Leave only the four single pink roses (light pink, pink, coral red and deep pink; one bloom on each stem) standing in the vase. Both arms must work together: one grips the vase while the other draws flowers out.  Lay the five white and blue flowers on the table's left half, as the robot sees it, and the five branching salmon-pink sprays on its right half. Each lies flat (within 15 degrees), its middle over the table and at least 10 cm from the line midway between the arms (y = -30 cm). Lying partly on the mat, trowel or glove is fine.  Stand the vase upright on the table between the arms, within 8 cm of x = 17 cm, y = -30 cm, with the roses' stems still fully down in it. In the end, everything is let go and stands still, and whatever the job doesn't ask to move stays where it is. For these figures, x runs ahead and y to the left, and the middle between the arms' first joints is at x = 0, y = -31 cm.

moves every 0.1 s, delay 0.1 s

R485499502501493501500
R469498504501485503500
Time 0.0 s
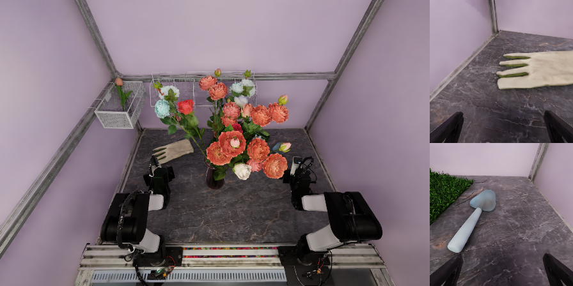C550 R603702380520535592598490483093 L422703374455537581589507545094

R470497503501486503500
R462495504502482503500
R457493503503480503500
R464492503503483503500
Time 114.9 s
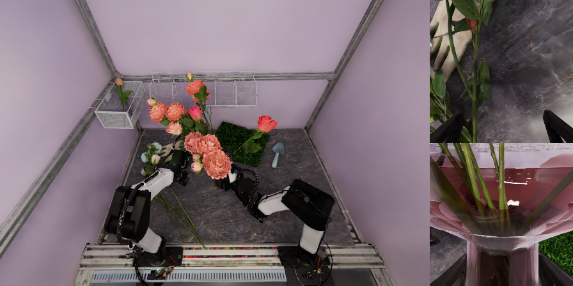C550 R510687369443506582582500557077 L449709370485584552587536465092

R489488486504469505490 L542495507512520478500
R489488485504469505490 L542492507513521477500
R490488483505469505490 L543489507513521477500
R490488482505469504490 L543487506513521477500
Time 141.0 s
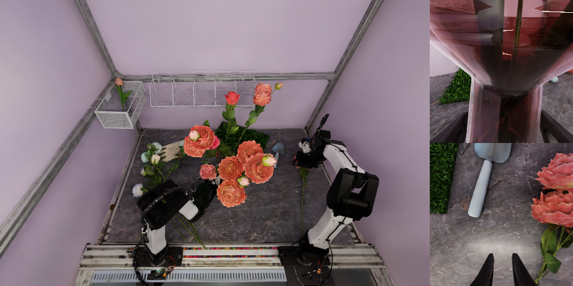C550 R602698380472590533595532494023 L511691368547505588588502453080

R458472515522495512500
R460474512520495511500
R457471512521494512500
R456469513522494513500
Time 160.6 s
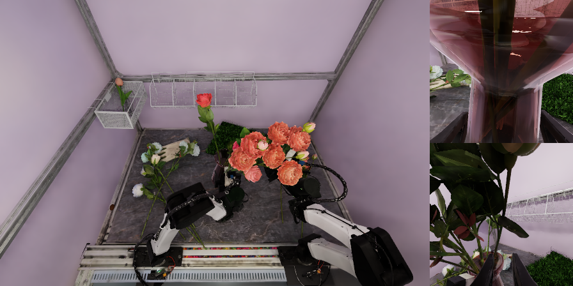C550 R547640357434459563562518577022 L509690368470501596596503529080

R494489487509497504500
R495492489507498504500
R495492489506498503500 L498500500
R496493490506498503500 L498500500
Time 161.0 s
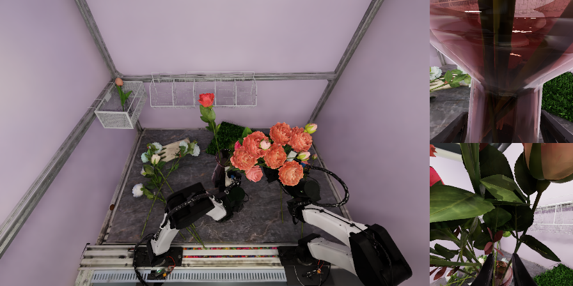C550 R545637354433454558559514580022 L510690368471501596596504529080

R496493492506499503500 L498500500
R496494492506499503500 L498500500
R497496494504499503500 L498500500
R499497495503500502500
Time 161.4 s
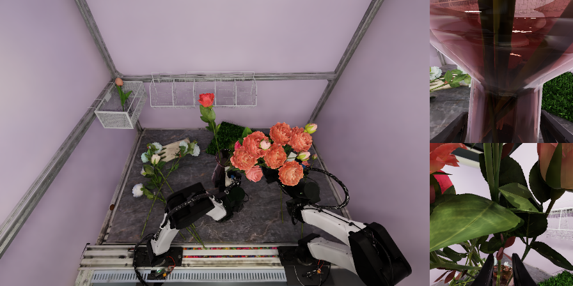C550 R544635352432451555557511581022 L510690368471501596596504529080

R500498497502500502500
R500498497
R500498497
R500498497
R500499498
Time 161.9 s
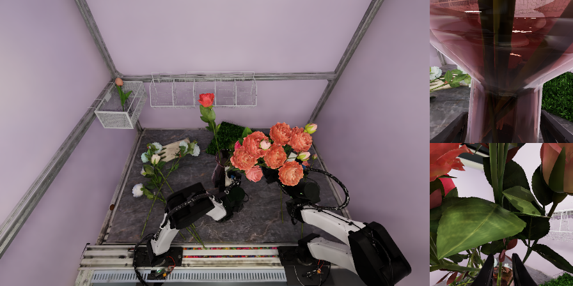C550 R544635352433450554557510581022 L509690368471501596596504529080

hold
R500503500
R500503500
R499504500
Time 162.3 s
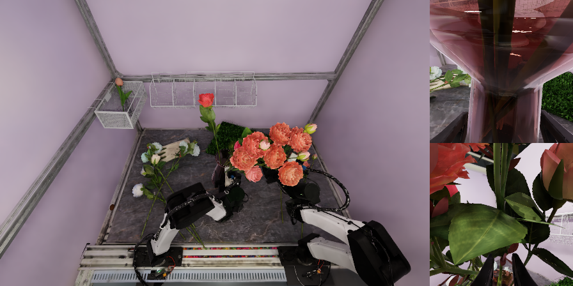C550 R544634351433448553558510581022 L509690368471501596596503529080

R499503500
R499503500
R500502501
hold
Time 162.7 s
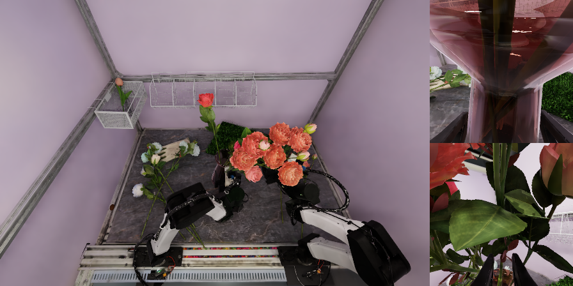C550 R544634351433448554557510581022 L509690368471501596596503529080

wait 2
R495491504500500502510
R490481507500500503510
R486476510500500503505
R486473513501501503500
